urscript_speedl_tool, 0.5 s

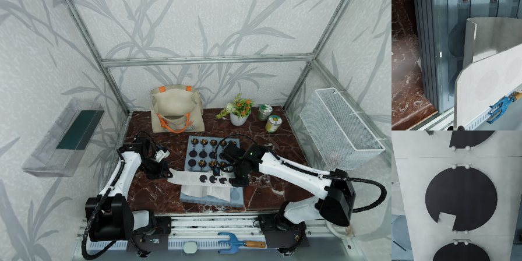R 159 757 274, -9 100 1, 7 -1 100, 49. L -143 732 287, 62 78 -7, 78 -63 -6, 0. Camera 881, -3 80 60, 100 3 0

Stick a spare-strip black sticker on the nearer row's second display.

speedl(in_tool([0.001, 0.000, 0.010, 0.00, 0.00, 0.00]), a=5) # right
rq_move(118) # right
speedl(in_tool([0.000, 0.000, 0.000, 0.00, 0.00, 0.00]), a=5) # left
rq_move(255) # left
